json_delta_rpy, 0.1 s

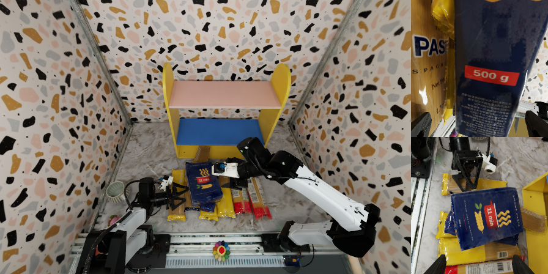R 181 -19 275, 16 65 -74, 98 1 21, 66. L 185 144 93, 27 -93 -26, 16 -23 96, 95. Camera -126 59 880, 65 -2 -76, -1 -100 1

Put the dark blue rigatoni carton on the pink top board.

{"right": {"position": {"x": 0.1, "y": -0.9, "z": -0.5}, "rotation": {"roll": 2.8, "pitch": 1.8, "yaw": -2.4}, "grip": 1.00}, "left": {"position": {"x": 3.7, "y": -6.3, "z": 0.2}, "rotation": {"roll": 0.1, "pitch": -0.6, "yaw": 0.2}}}
